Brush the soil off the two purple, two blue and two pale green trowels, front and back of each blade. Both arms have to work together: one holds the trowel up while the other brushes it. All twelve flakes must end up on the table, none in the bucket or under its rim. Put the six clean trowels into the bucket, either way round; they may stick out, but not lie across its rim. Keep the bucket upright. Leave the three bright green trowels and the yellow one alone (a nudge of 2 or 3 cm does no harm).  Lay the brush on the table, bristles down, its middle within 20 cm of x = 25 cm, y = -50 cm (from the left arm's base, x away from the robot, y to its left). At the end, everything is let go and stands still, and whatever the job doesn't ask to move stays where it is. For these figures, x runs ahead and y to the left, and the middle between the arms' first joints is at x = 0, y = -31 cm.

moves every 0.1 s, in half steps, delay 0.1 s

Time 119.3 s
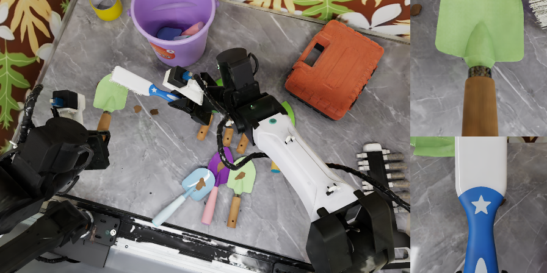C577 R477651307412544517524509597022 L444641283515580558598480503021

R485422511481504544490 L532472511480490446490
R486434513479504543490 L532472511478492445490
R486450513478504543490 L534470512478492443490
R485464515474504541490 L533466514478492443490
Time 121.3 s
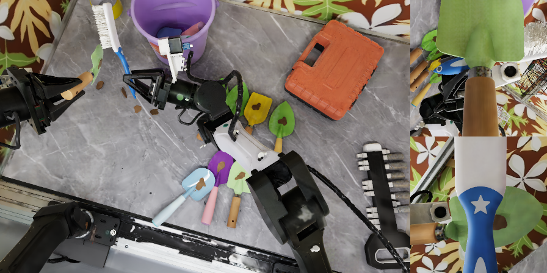C577 R455634315406477524498577563022 L441618301569550552506424564021

R476484510505510509490 L508472512488498451490
R460502496502508505490 L512480503492504466490
R462524482503508503490 L515486495497510477490
R470536472503508503490 L513492495499510482490
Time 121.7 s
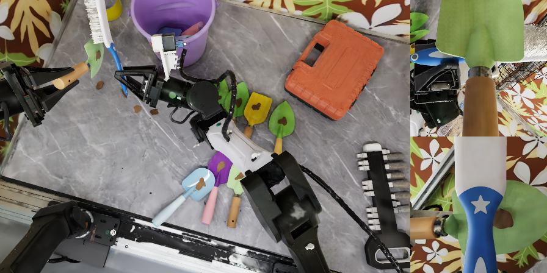C577 R451633315407474525496577564022 L440614304573540555488428568021

R489548465506508502490 L514494493500512485490
R495566450506506500490 L517494492502512486490
R494560452506502500490 L517494492502514486490
R498514480506500500490 L517490492505512489490
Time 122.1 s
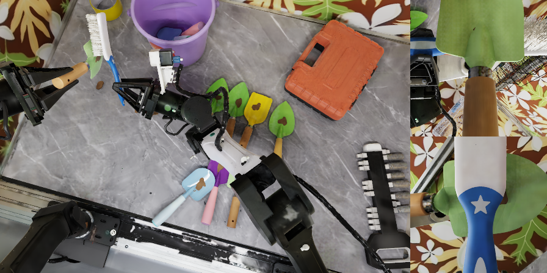C577 R449640311408473529497578563022 L439615304573539555486429569021

R504468510508500501490 L515486491505512489490
R510436528509500499490 L516488487502512490490
R506422533509500499490 L514490487499510491490
R501416533507498499490 L513498486497508492490
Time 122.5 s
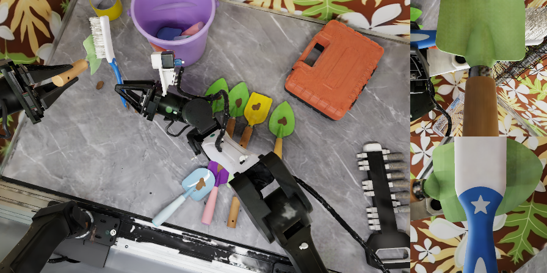C577 R450640313408473530498577563022 L440614305576536555486427567021

R487442505 L508502491495504496490
R474470478504496500490 L505504493
R475506452 L502506496
R474526437504496500490 L501506498
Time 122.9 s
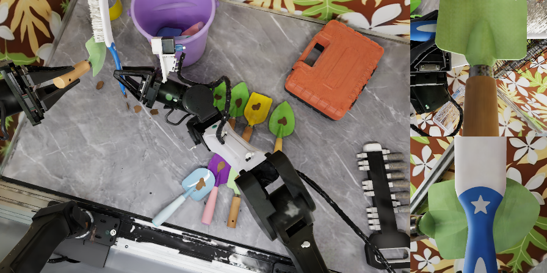C577 R451635318409473531499577564022 L441613303578534552485428568021

R477542421505494498490
R478548414507492499490 L500496504
R505518431509488495490 L499494513507500503490
R535482454511484494490 L497496516507500503490
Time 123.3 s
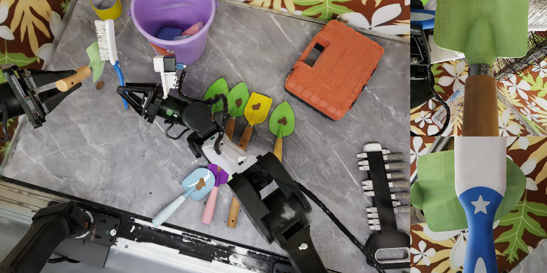C577 R450645311409475533500580561022 L441615302578535551485431571021

R548456475515484495490 L497498518506500502490
R557414489519484497490 L491504520
R556394496520486498490 L489506521503496503490
R555396499516490498490 L484508523502492505490
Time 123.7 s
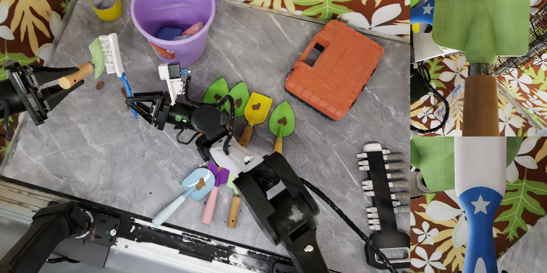C577 R455646307405480525499580560022 L442614303581532549486430570021

R548414501512492497490 L484510523501490507490
R539436499508494497490 L482512523499490508490
R530452500506496496490 L482514523499490508490
R528454501506498496490 L482514523497488507490
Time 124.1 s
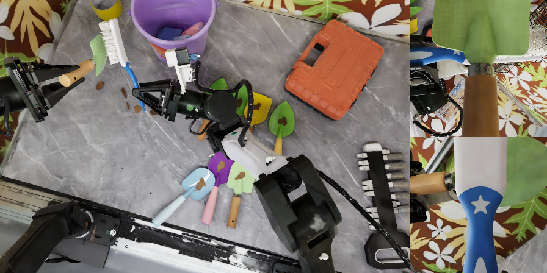C577 R460637308404481519497578563022 L443614305582531549486429569021

R525450502505498498490 L483510521499488508490
R525442502509500499490 L481510518499488508490
R524438504511500500490 L481512520499488508490
R524436504512502503490 L481512520497488507490
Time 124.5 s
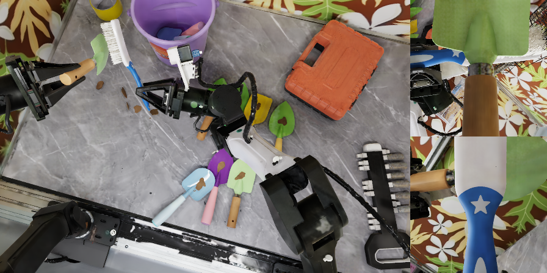C577 R462637308403484516498579561022 L443614305582531548487429569021

R524432506512502503490 L480512522497488507490
R522432505514502504490 L481512520497488507490
R518434503516504504490 L481510518499488508490
R516436503515504506490 L480508517499488508490
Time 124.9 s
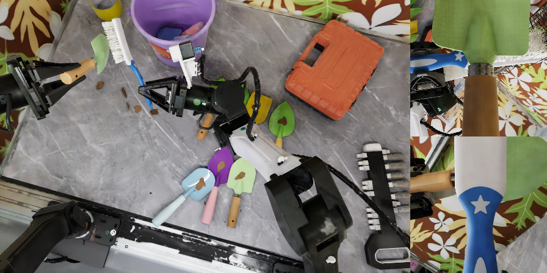C577 R464636309402486515498580560022 L443614306582531548487429569021

R514440502515504506490 L480508516499488508490
R514440502515504506490 L480508516499488508490
R514440504515506506490 L486506513500490506490
R514444504515506506490 L487504510500492506490
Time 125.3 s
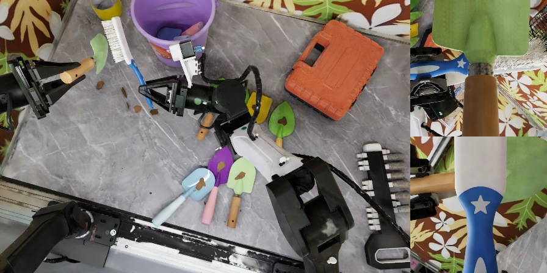C577 R464634309402486515497580560022 L442615306581533549487429569021

R509460504511504505490 L491502507500494504490
R505484504506504502490 L494500504
R500504504
R498510504
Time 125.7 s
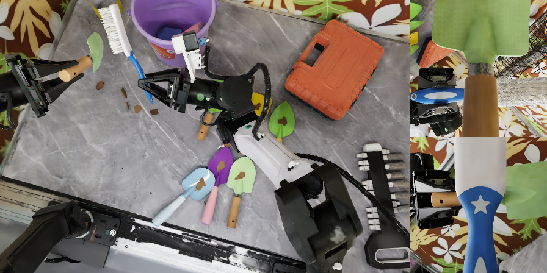C577 R466627309403482515496576565022 L441616308578535552486429569021

R499510502
R499510502
R500510500
R498510499
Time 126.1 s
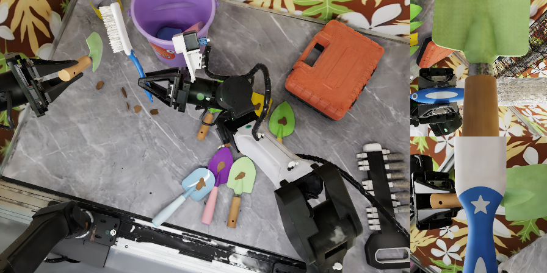C577 R466627309403482516497576565022 L441616308578535552486429569021

R498510499
R500510500
R500510500
R500510500
R498510499
R500510500
R500508500
R500506500
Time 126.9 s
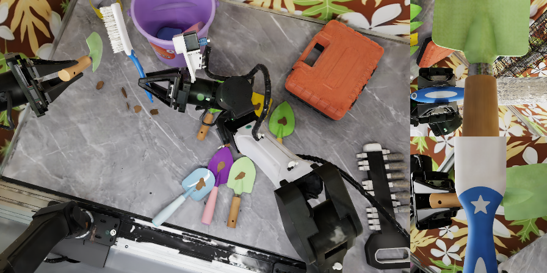C577 R466627309403482516497576565022 L441616308578535552486429569021

R498506499
R500506500
R500506500
R515516500505504489490 L515486521
R528526496510508481490 L531476546
R537530494514510473490 L539468562501500503490
R547512492519510471490 L543468573498498504490
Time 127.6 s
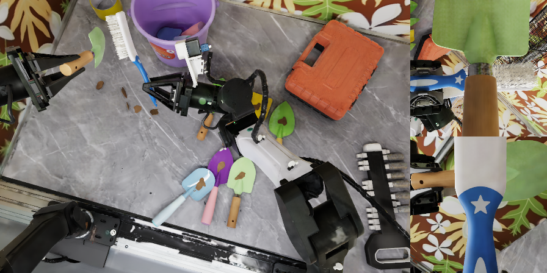C577 R468634309402488518503576565022 L443613311579534551487429569021

R549494488523510471490 L540468575495494502490
R545494486525508472490 L538468575493494501490
R543506486522508468490 L541472574487496499490
R544520488520508467490 L542476574483496499490
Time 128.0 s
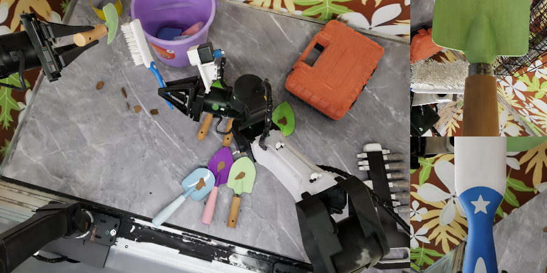C577 R475637308403500524517568571022 L451606321580535548488430571021

R544524488518510468490 L544480571479498498490
R547522487518510467490 L547494570473498497490
R547520487518510467490 L547502568468498498490
R545514486520510469490 L548510566466498499490
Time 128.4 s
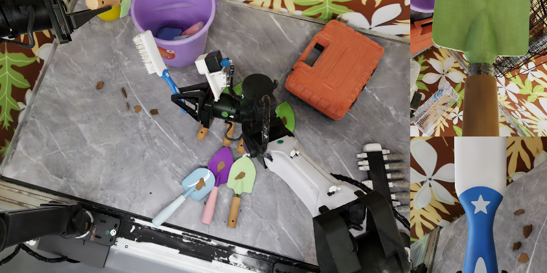C577 R482643307405513530532558575022 L458600333582537545488435575021

R547516487520510467490 L548526566461498501490
R549518486518510467490 L546542565457498504490
R549516488518510468490 L544552560457498504490
R549516488518510468490 L538574553456496507490
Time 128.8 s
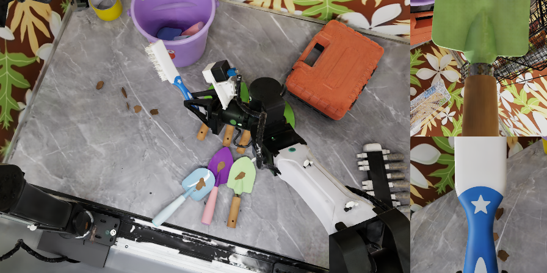C577 R489648306411526537545545577022 L466599345583541538488446583021

R549518488520510467490 L533590546457496510490
R547518487518510468490 L528592542458496513490
R549516488518510468490 L521602537461494514490
R550514489520510469490 L517608531463494517490
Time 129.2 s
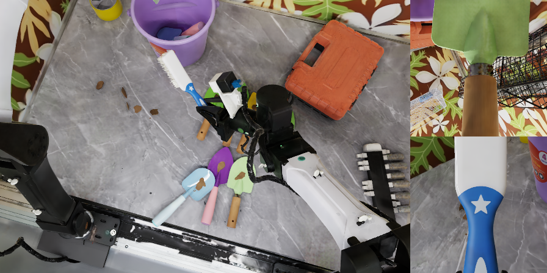C577 R496654304418536545556531577022 L471608354582548531489460591021

R550512489520510469490 L514610523464494518490
R550512489520510469490 L512610523470494520490
R550512491520510469490 L507616518472494521490
R547512492519510471490 L505614515474494521490
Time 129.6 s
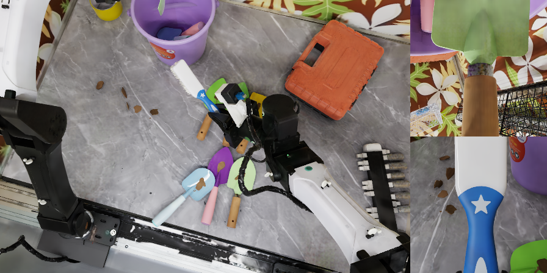C577 R503659303428545552564515576022 L473620359578557526489471595021

R533502494513506479490 L505616515476494520490
R519490497509502489490 L503616514480494522490
R507480499506500496490 L502604510481496520490
R503478497 L502594510484498517490
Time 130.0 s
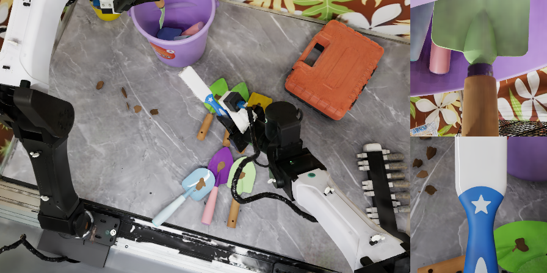C577 R508663303435550557567503574022 L473633362573565523488478597021

R502478494 L502574505487498514522
R500476494 L503550499491500511522
R500480496 L504534495494500508519
R500488496 L504534495494500508500
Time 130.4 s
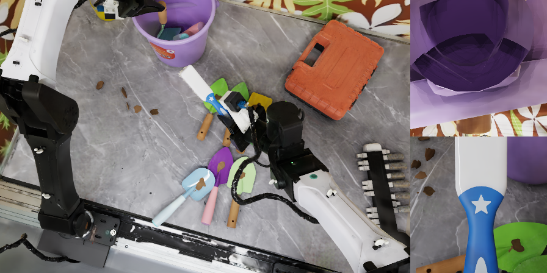C577 R509661303435549558567501574022 L473639363570568522488481597041

L504534495494500508500
L505534493492500508500
R496500498 L504508469501512513505
R496498500 L502482449510522517505
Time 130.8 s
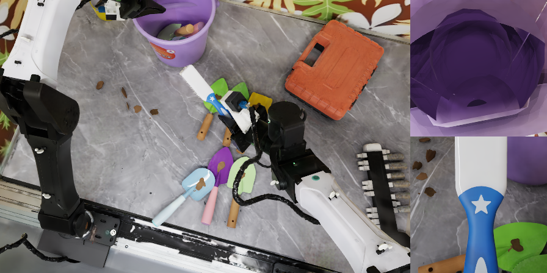C577 R509660302435549558567502574022 L473641363569569521489481598042

L500476450511522515500
L497456436517526516500
L493440425525530519500
L492440412530536521500
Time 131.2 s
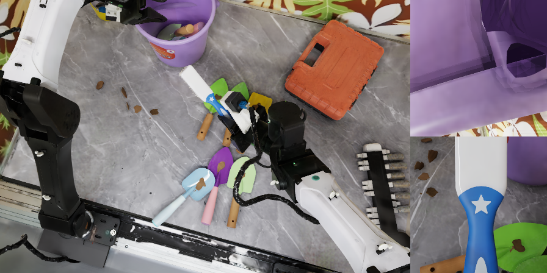C577 R509660302434549558567502574022 L474641357566574517502476597045

L493442408535540521500
L493458408535540521500
L492472412536540522500
L491484418539540521500
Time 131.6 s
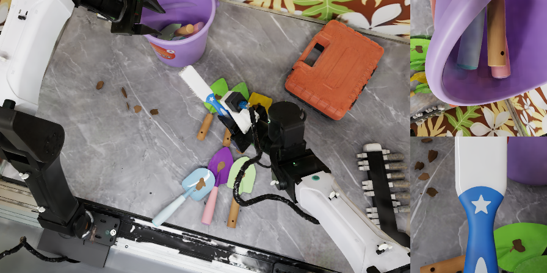C577 R509660302434549558567502574022 L474634342561578515523465591045

L493486423542540520500
L494490428545540517500
L493492430547540518500
L493500430548538516500
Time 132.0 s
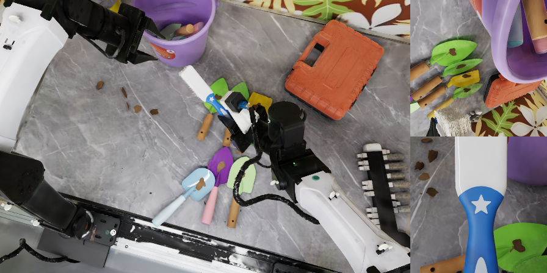C577 R509660302434549558567502574022 L473635328557581514544456578045

L494502432548538516500
L495508435548538516500
L494512437548538514500
L494518437548538514500
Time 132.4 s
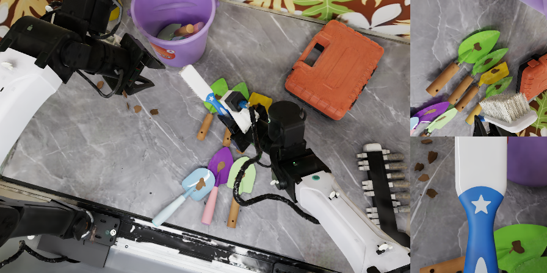C577 R509660302434549558567502574022 L472638313554583517562448558045

L494520437548538514500
L497506466539528510500
L498508469539526510500
L496514464539528510500
